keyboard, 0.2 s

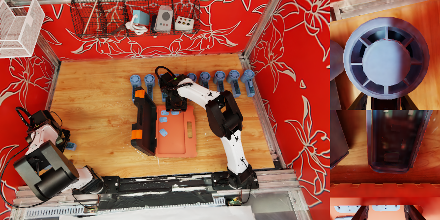R 52 863 451, 0 100 1, 100 0 1, 48. L -486 855 267, -30 95 3, 14 1 99, 47. Camera 888, 0 88 47, 100 0 0

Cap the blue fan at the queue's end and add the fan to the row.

-
